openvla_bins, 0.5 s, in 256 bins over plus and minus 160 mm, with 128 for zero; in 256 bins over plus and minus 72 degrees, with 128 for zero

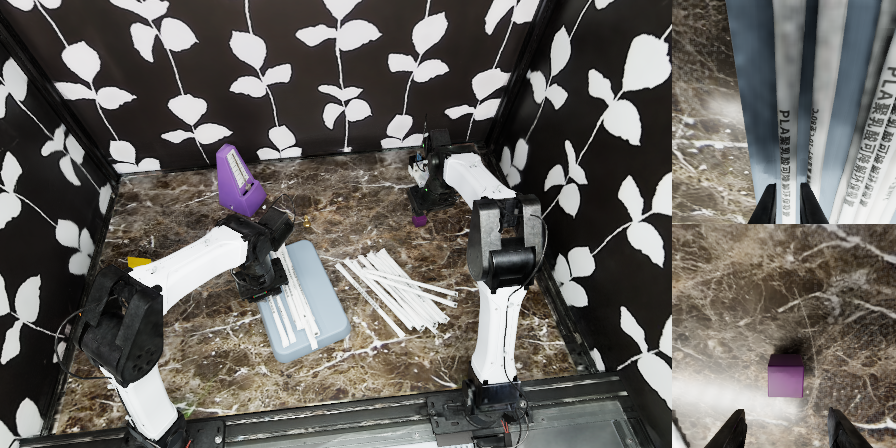R 226 -38 1002, -4 38 93, 96 -25 15, 52. L -154 162 882, 3 59 81, 92 -33 21, 16. Camera 879, -3 -57 -82

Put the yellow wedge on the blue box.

128 128 128 128 128 128 145 36 94 133 129 156 167 89
